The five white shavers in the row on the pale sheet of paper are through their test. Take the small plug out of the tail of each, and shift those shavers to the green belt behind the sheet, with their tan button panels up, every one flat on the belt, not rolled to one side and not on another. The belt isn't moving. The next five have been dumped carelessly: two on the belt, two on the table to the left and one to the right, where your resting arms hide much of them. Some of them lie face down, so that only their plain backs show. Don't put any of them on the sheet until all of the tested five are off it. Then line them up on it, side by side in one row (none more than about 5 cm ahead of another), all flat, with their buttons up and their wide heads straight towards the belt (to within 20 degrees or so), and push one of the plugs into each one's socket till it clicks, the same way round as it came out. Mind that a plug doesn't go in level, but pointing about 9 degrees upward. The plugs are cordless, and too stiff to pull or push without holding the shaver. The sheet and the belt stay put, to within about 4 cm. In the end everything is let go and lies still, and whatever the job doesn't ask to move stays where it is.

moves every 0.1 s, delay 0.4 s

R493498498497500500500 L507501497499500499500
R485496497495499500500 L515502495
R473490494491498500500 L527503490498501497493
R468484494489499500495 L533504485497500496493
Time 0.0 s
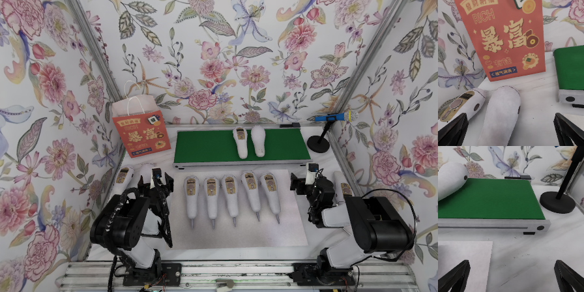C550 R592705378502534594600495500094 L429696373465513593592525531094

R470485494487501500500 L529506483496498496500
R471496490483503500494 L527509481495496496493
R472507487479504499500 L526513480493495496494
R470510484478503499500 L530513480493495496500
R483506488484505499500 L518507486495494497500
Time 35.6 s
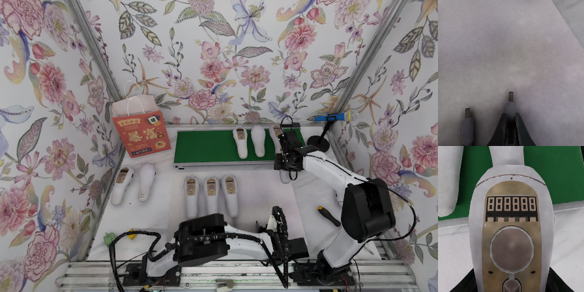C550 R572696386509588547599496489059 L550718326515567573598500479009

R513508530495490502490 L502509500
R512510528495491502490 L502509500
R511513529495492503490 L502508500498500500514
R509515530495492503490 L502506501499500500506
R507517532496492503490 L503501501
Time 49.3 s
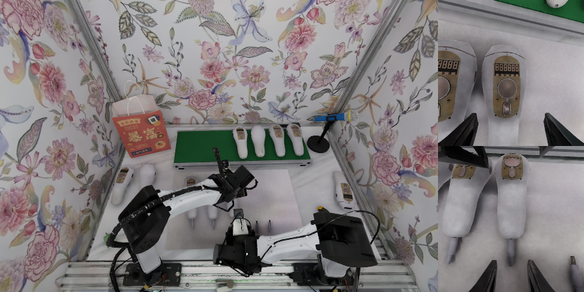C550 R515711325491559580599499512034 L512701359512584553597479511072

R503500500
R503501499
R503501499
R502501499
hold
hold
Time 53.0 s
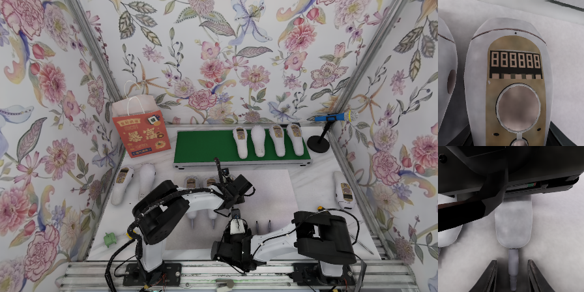C550 R514719330493555583599497510034 L513718361513584553597479510060

hold
R501501499500500500466
R501500499500500500466
R500500499500500500486
R499500499500500500492
R499500499500500500492
R499500499500500500492
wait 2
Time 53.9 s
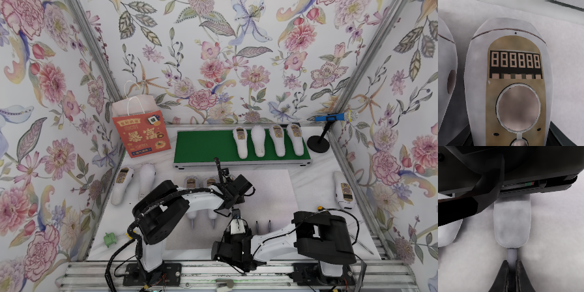C550 R514720330493555583599497510009 L513718361513584553597479510060

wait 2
R500500495499500500492 L499496506502499500490
R500500489 L499494511504498499490
R501501485498499500492 L499491517505497499490
R501501480 L499488523507496498490
R501500479498498498492 L499486527509495498490
R502500482497499499492 L505483526510496497490
R502500486497500499492 L510482524511497497490
R502500488497500500492 L511481525512497496490
R501500492497500500492 L510468529508498497490
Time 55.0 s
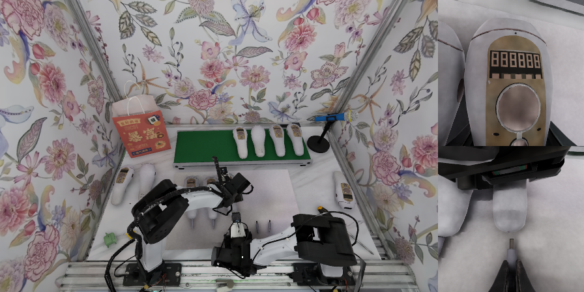C550 R514720326492555583599497511009 L511718363511584553597479512060

R500500495 L510458531505500498490
R499500496 L511455529503501498490
R499499498496501500492 L511459521501503499490
R499498499494501500492 L509468511498504500490
R500497500494502500492 L508473508497504500490
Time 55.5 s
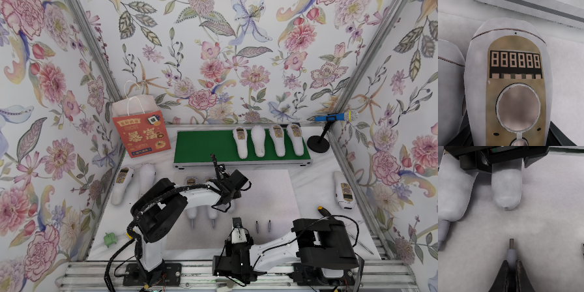C550 R515720322493555583599496511009 L509715367510583555597479513060

R500497500494502501491 L509474509499503499490
R500496501494502501491 L509477509500503498490
R500496501495502501491 L510479508500503498490
R500496501495502502491 L511480508501502498490
R500496501496502502491 L512481509502502497490
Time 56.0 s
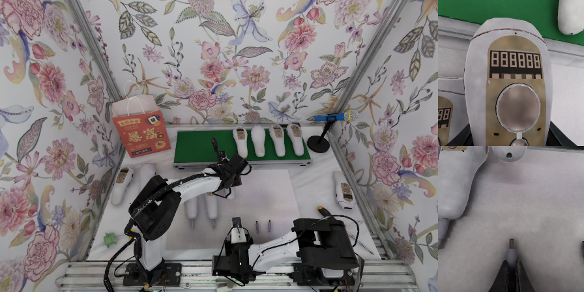C550 R515720322494558581599495510009 L509704374510584553597481512060

R501494503494503502491 L512485509503501497490
R502492505491505502491 L512488508503501497490
R502491505491505502491 L512489509503501497490
R500491503494504502491 L513488509504501496490
R499492500497502502491 L513488510504500496490
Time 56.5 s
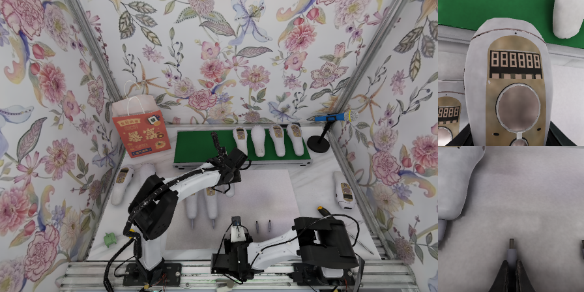C550 R515720322496560580599495509009 L509701374510586550598482511060

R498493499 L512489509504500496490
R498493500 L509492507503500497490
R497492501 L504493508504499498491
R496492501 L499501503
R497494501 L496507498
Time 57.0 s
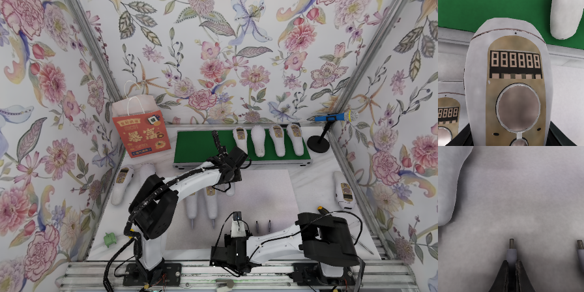C550 R516719323501567574600495504009 L510700374511586549598482510051

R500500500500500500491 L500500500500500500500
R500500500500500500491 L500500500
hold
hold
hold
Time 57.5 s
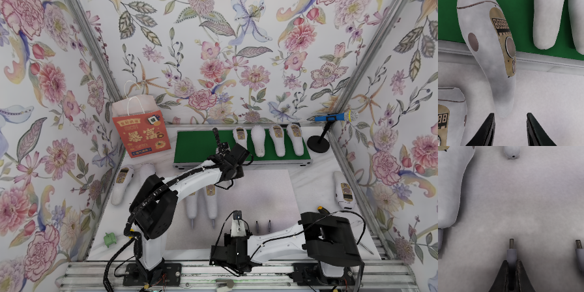C550 R515717323499567574600497504009 L513696377515583554597477509035

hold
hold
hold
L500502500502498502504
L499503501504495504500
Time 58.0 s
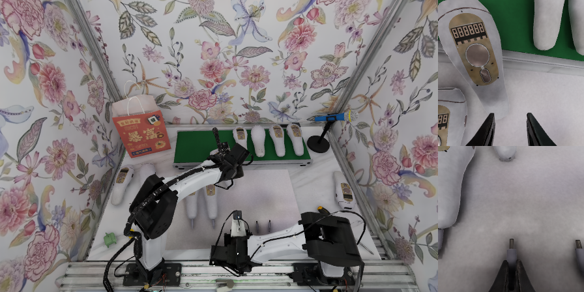C550 R515717323499567574600497504009 L513696377515583554597477509035

L496505503508490508512
L495507504511486511510
L495507505513483513514
L493505507515481514510
L489503508516480514515
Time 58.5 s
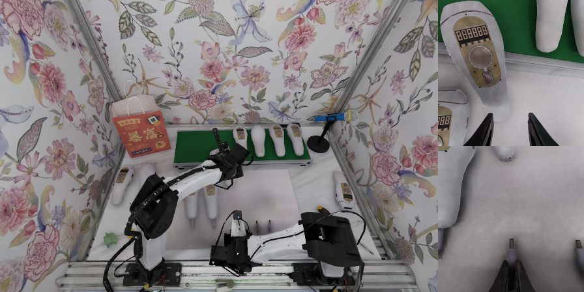C550 R515717323499567574600497504009 L512696378511582556597479511040

L485503506516479515510
L483504505515480516513
L482506505514481516508
L479511510511485513505
L477516514508489510500
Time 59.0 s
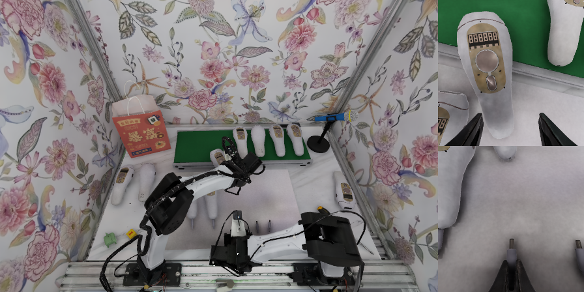C550 R515717323499567574600497504009 L512700381489573567596490526063

L478519517505494508500
L478520521503496505500
L481518517502497505500
L486516510500499505500
L492512502500500505500
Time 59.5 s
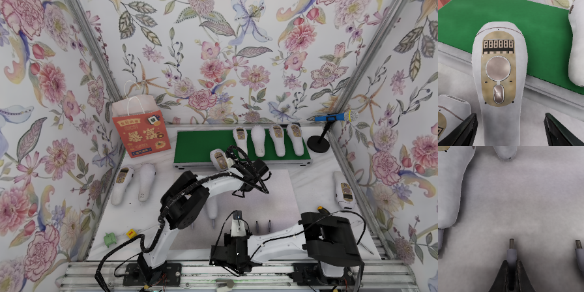C550 R515717323499567574600497504009 L509705385469562573591497541073

L494508497499501505500
L494507496499501504500
L494507496499500504500
L494506496499500504500
L494506496499500504493
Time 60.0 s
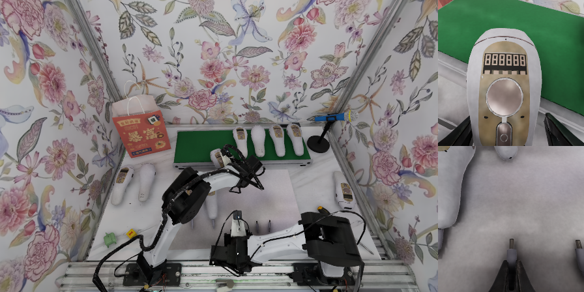C550 R515717323499567574600497504009 L505709392466559573590496544073

L494505496499500504493
L495504496499500503463
L497501498500500502467
L499500499500500501477
L499500499500500501477
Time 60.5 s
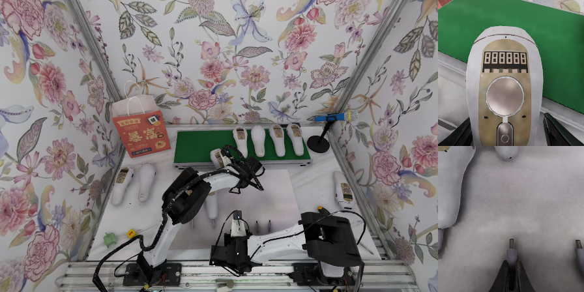C550 R515717323499567574600497504009 L505710392466559573590498543069

L499500499500500501477
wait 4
L499493499
L499485499
L498469501500502501490
L498454503500504501490
L498447506500506500490
L501441510503506496490
L505445512505504493490
L508454511505503492490
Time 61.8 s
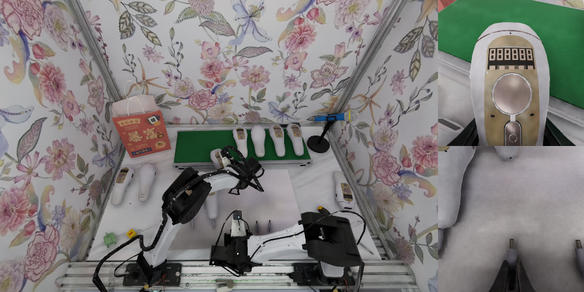C550 R515717323499567574600497504009 L504710391465559573590500543058

L509465508505502492490
L508470507504501491490
L508470507505501491490
L508470507505500491490
L508471507505500491490
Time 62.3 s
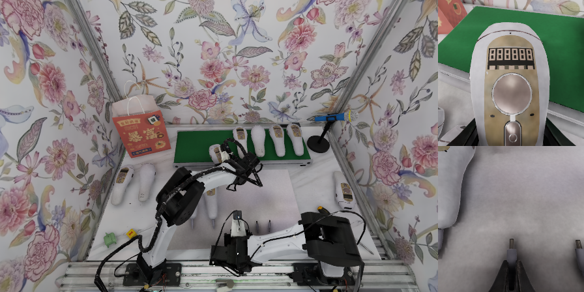C550 R515717323499567574600497504009 L501703391465559573592509538058

L506476506505500493490
L503487503503500496490
hold
L501506501
L501507501
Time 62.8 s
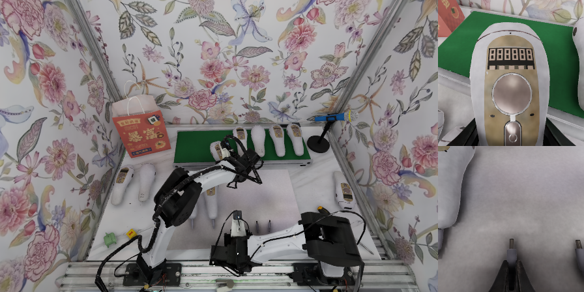C550 R515717323499567574600497504009 L503697392468559574593503537058

L501506501
L501506501
L500506501
L500506500
L500506500
L499507499
L499507499
